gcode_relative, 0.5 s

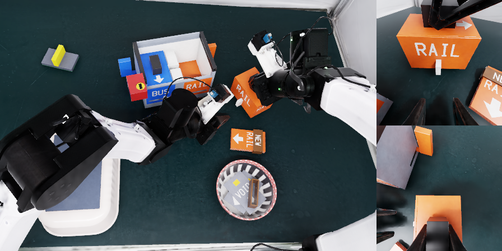R 409 -242 99, 54 24 -81, 46 -88 5, 22. L 363 -159 31, 45 -80 -40, -87 -49 0, 33. Camera 1 2 714, 43 -10 -90, -5 -99 9

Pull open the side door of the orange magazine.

T1 G91 G1 X-0.2 Y0.4 Z-0.6 A-0.1 B0.3 C0.0 S0.0
T2 G91 G1 X0.0 Y0.0 Z0.0 A0.0 B0.0 C0.0 S33.6
